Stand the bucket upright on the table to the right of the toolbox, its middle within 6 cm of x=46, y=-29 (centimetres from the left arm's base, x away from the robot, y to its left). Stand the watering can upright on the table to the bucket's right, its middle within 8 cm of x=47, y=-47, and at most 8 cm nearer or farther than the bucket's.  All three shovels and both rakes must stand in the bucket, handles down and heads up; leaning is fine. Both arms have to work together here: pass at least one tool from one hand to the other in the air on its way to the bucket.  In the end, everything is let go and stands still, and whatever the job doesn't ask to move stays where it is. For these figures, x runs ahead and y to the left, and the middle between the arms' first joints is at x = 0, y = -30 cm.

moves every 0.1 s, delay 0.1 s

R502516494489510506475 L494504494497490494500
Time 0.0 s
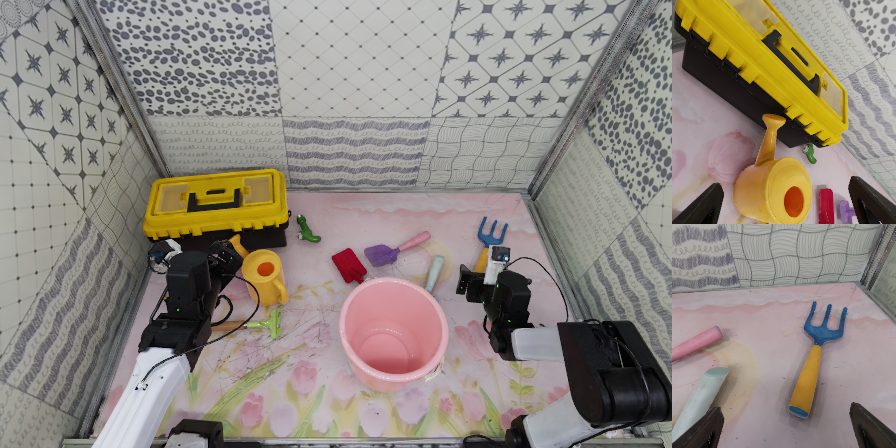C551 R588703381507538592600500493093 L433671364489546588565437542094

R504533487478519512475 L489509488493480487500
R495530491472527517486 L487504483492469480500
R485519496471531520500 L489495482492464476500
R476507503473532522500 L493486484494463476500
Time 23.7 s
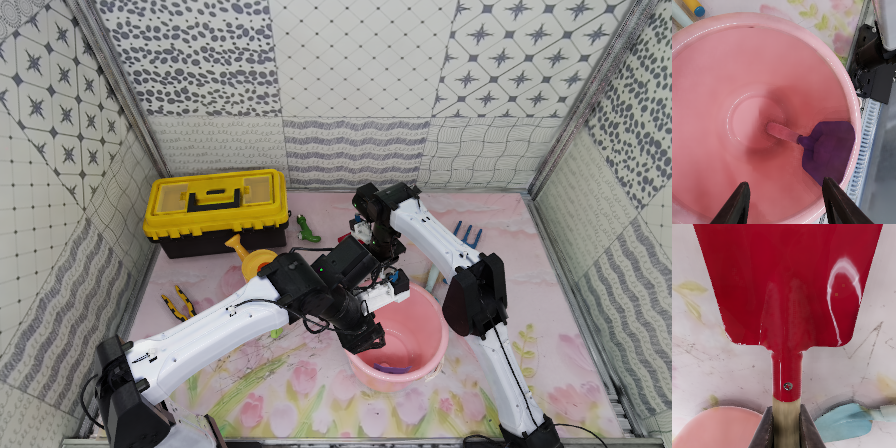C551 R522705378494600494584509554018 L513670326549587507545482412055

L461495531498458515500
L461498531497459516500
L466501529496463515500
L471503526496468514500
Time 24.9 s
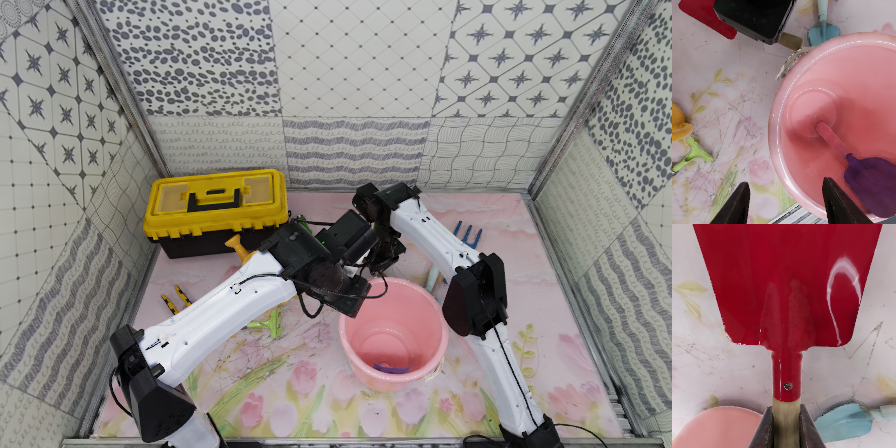C551 R522705378494600494584509554018 L502666339524594525586492449055

L495502503500498502500
L497501502
L498501501
hold
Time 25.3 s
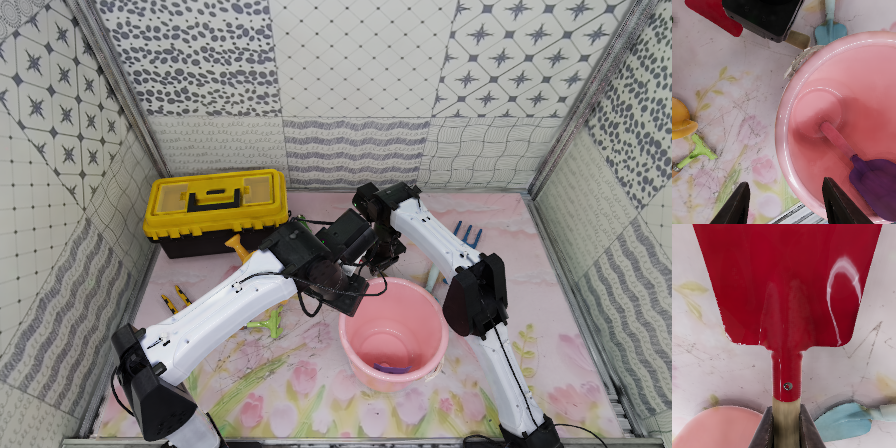C551 R522705378494600494584509554018 L501666340522594526587494450055

hold
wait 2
L507507507502500497500
L513513515504501495500
L515527518504501495500
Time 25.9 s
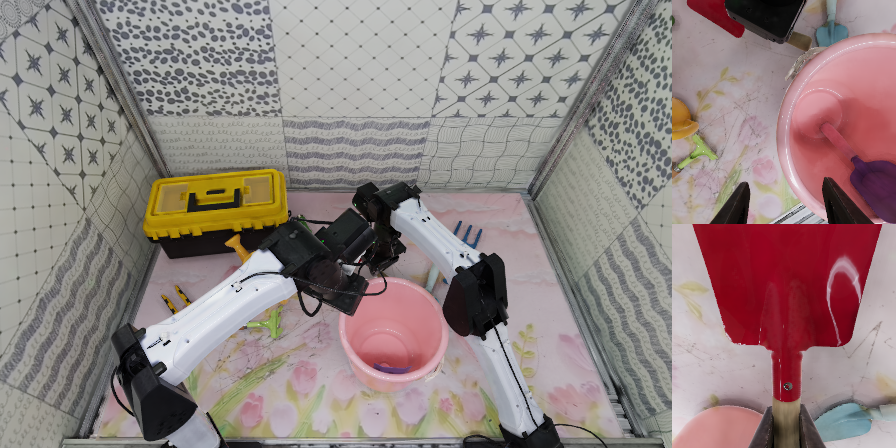C551 R522705378494600494584509554018 L501668341522594527587493451055

L515535518503501496500
L513536513501502498500
L511533510501502499500
L508525505500503500500
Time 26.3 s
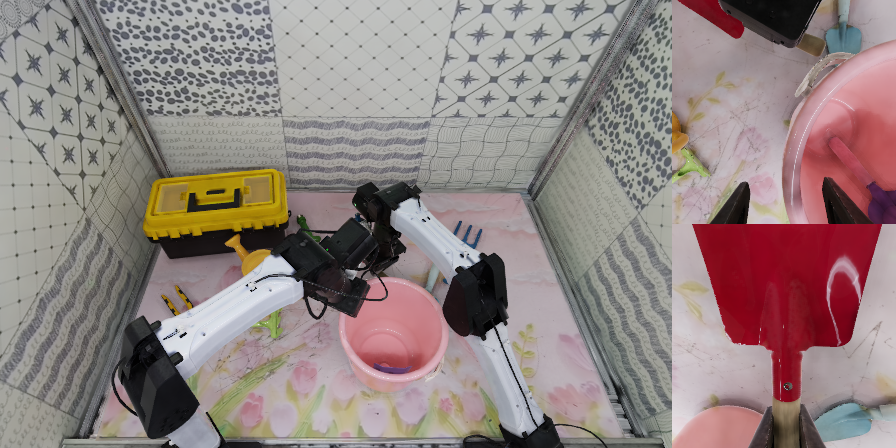C551 R522705378494600494584509554018 L503679345521594527588494453055

L504521501499503501500
L503512500499503500500
L502508499
L502506499
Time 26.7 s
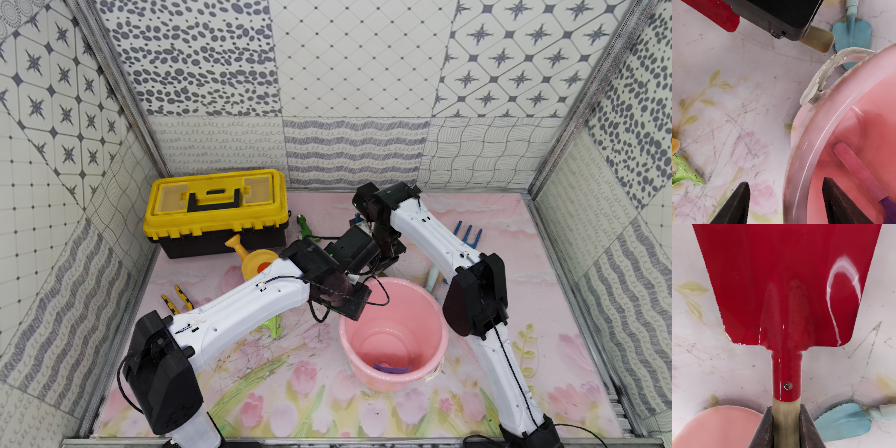C551 R522705378494600494584509554018 L503683345521594526588494453055

L502505499499503500500
L502505498499503500500
L502505498499503500500
L502505498
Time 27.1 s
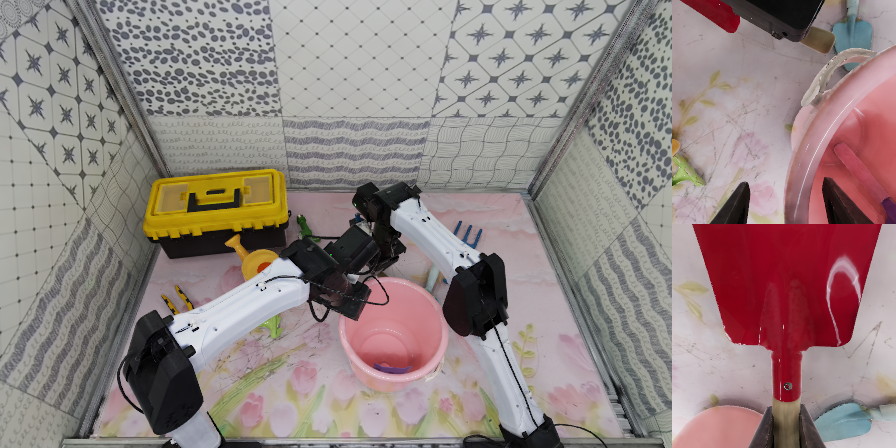C551 R522705378494600494584509554018 L503683346521594526588494452055

L502504498
L501502499
hold
hold
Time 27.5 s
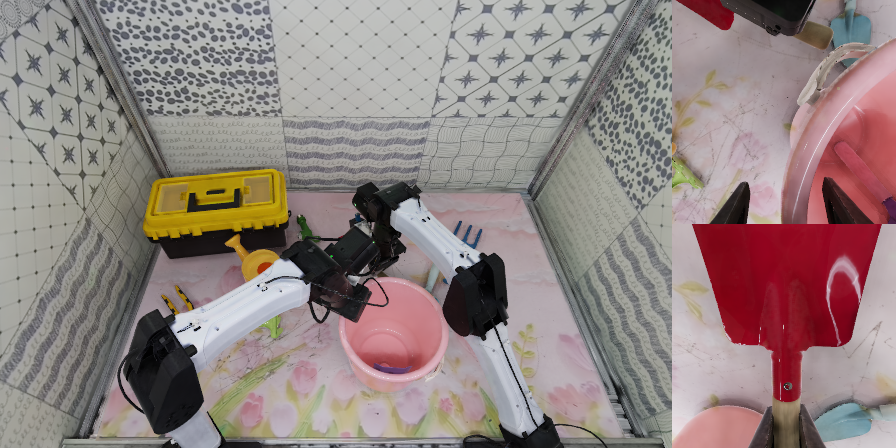C551 R522705378494600494584509554018 L503684345521594525587494451055

hold
R510495508502496501490 L500500500500500500460
R521489516505493501490 L500500500500500500460
R534472523511492502490 L500500500500500500463
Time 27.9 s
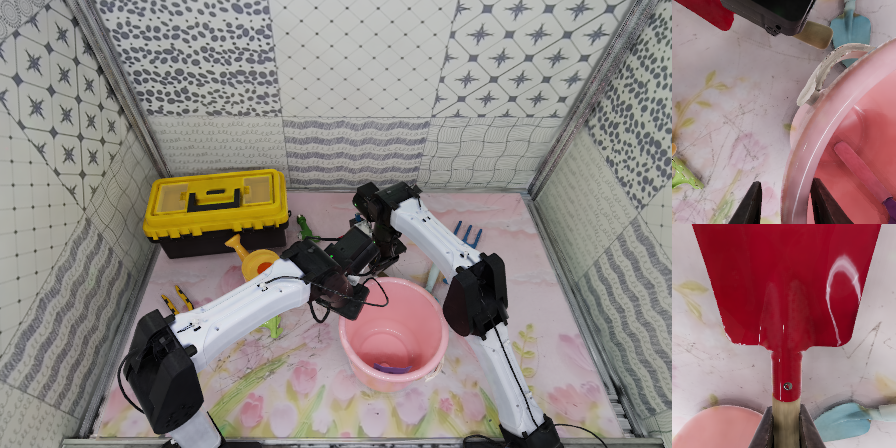C551 R524705379493600494583509555018 L504684345522594525587493450017

R542457528516492504490 L499500500500500501483
R533437516522492506490 L498501500500499501485
R520423505527491507490 L498500500500499501485
R512419489528490507490 L493497491499497503485
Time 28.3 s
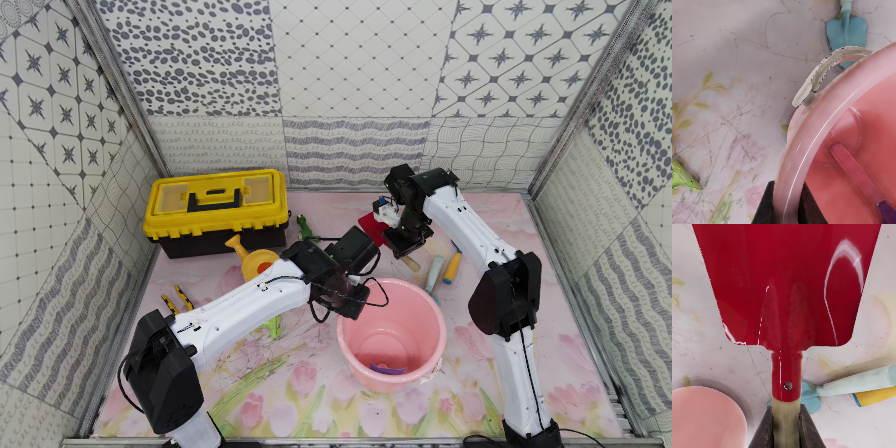C551 R539688383490599510581503558018 L504684345522594525586493450016

R507419481529488507490 L489493481497495505490
R512428477528491506490 L487482469497495505490
R517434474527495505490 L487470458498496505490
R502448468523498505490 L488463465498498502490
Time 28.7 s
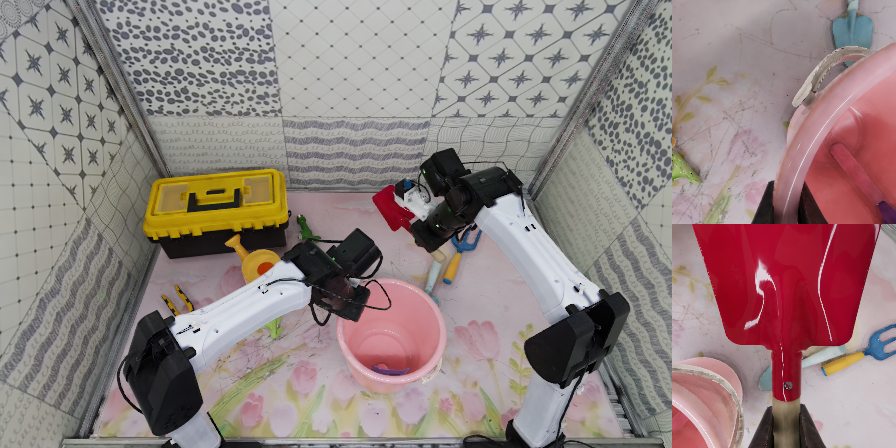C551 R545662371481592535577491564018 L503683341517595526589496454016

R486458464520500505490 L490459480500497498490
R470475467513497504490 L489462514502491494490
R464488475508495503490 L489465539505487491490
R475498493504498502490 L484472557505482491490
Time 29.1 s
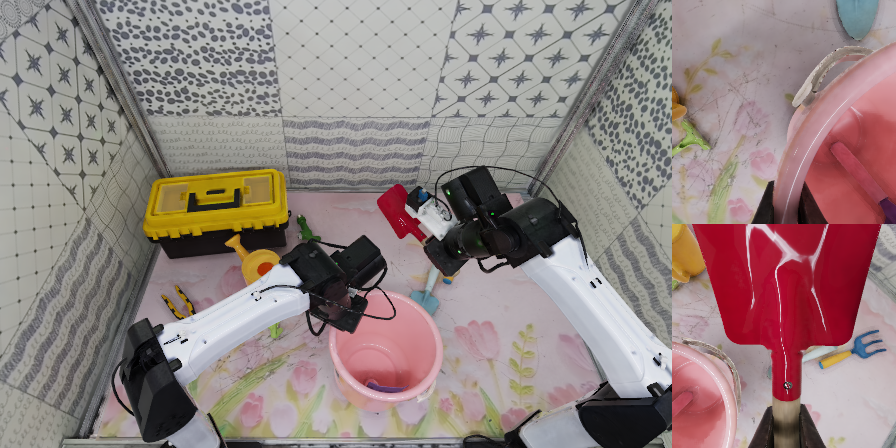C551 R540650354475584547572484567018 L498676339512596524590499457016

R485502505 L483481563503482493490
R492501511503503502490 L483487562501482495490
R493499512503502502490 L482487560501483496490
R493499512503502502490 L483484559502484495490
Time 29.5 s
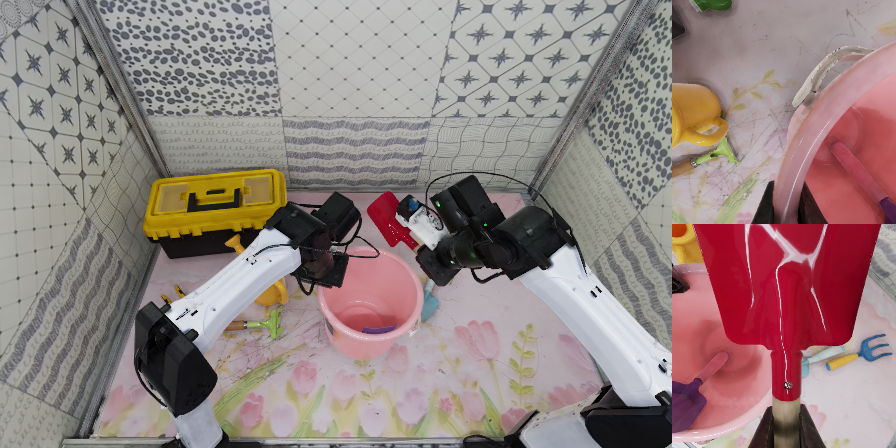C551 R538651353475585547571484568018 L489676361506596527598500479016

R492499512503502502490 L483482559503483495490
R493499511503501502490 L487483560506485493490
R494500509 L491486560508485492490
R495502506 L498495547509490492490
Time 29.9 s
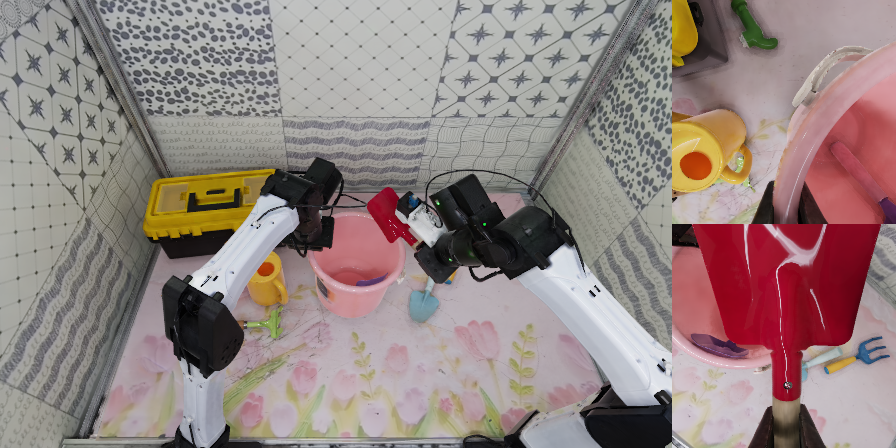C551 R537650355474583549573483567018 L482676381502596529600499495016

R497502503 L505501536510493491490
L508507519508497492490
L509511510506498493490
L507506504504498494490
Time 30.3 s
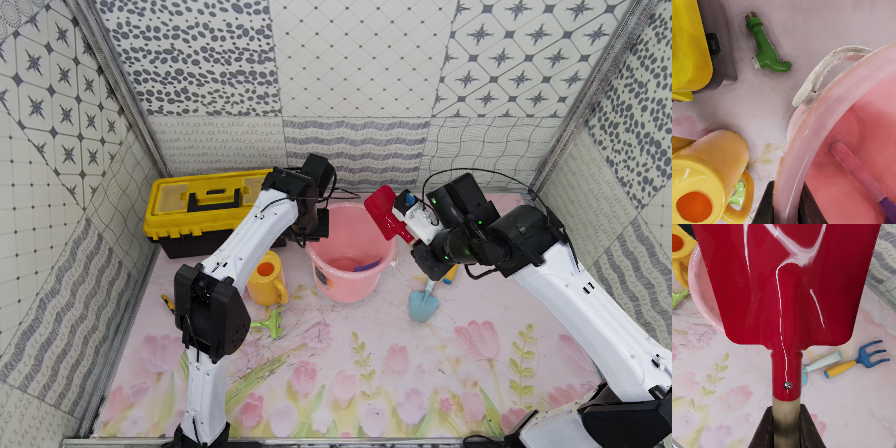C551 R536650356474583550573483566018 L481683387502595531600498500016

L505505498502499496490
L504504500502499497490
L505503500501499498490
L505502501
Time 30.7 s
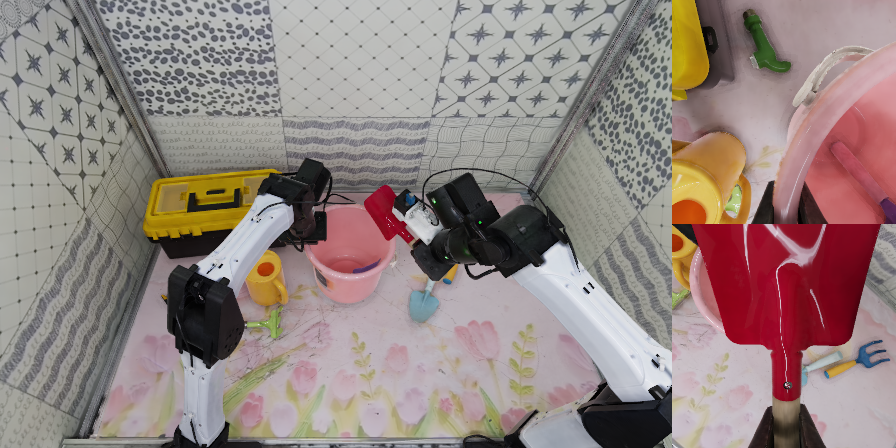C551 R536650356474583550573483566018 L480683386504595532600496500016

L505502501
L505502501
L505502501
L505502501
L505501501
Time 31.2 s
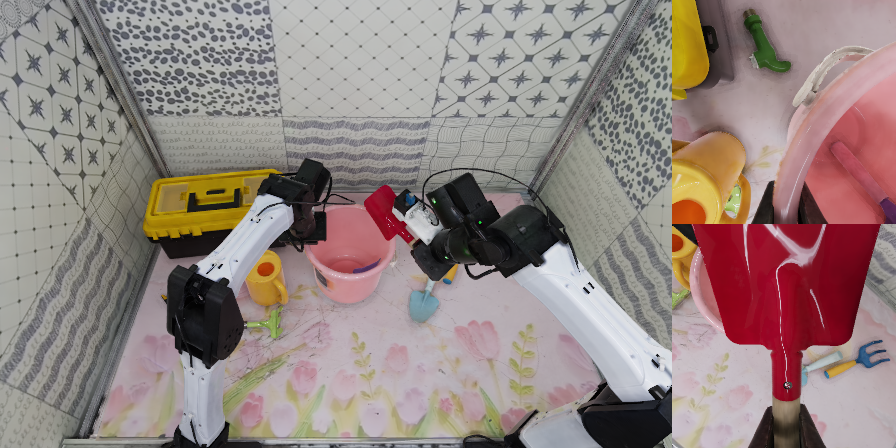C551 R536650356474583550573483566018 L480683386504595532600495501016

L504501501
L504501501
L503501501
L503500501
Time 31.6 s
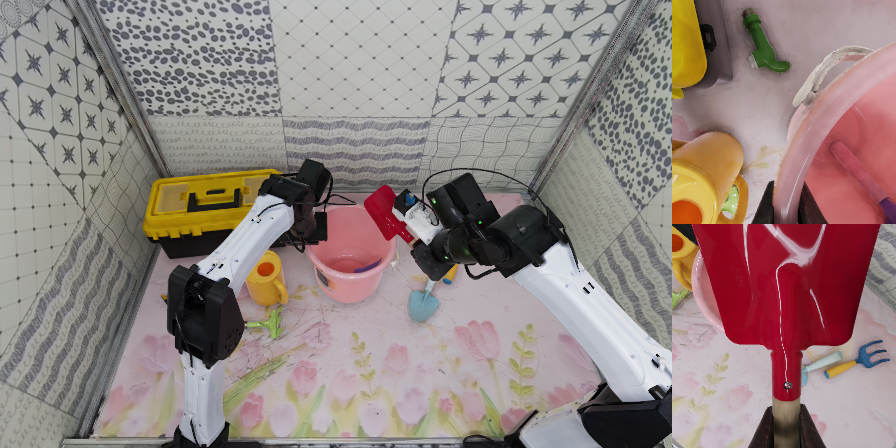C551 R536650356474583550573483566018 L481684386505595532600495501016

L502500501
L502500501
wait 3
R487499495497490505490 L501500501501500499540
R474498490495479510490 L501500500500500500540
R466496490493472514490 L500500499500500500532
R462495493493469516490 L496498497
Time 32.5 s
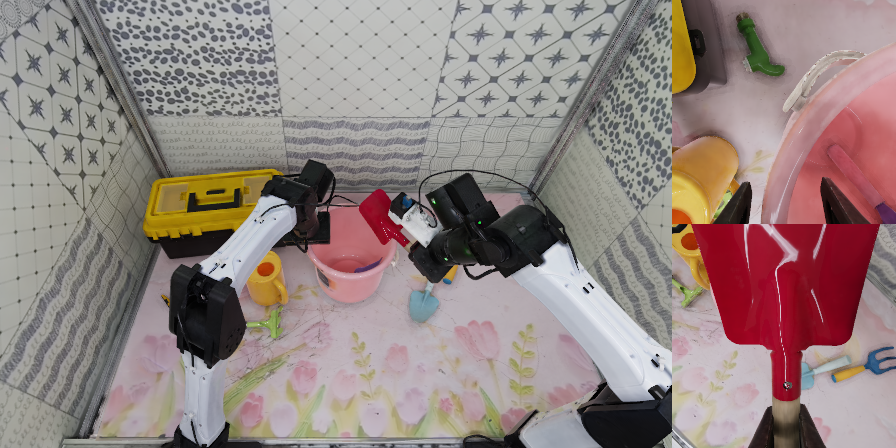C551 R532651353464583542564490576018 L483685387506594533600494501055

R473496501495478512490 L494496497
R484498505497488508490 L494496497
R491497504499494505490 L492489487496500501500
R495495503500496504490 L491482477493501502500
